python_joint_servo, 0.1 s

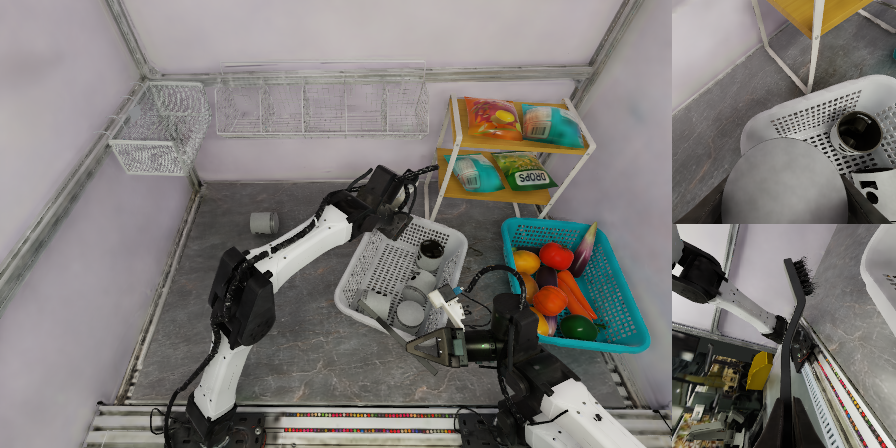R joints 21 34 13 -2 -66 47, 115 -96 189, 2 99 -14, 37 -14 -92, 8. L joints -45 121 114 -36 -7 5, 434 -86 207, 59 -42 -69, -68 -72 -14, 65. Camera -120 39 852, 63 2 -78, 1 -100 -2
right.servo_j([0.369, 0.599, 0.229, -0.035, -1.157, 0.818])
right.gripper.move(0.008)
left.servo_j([-0.778, 2.114, 1.982, -0.623, -0.122, 0.084])
left.gripper.move(0.065)

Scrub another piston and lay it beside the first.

right.gripper.move(0.000)
left.servo_j([-0.749, 1.957, 1.829, -0.578, -0.014, 0.249])
left.gripper.move(0.050)
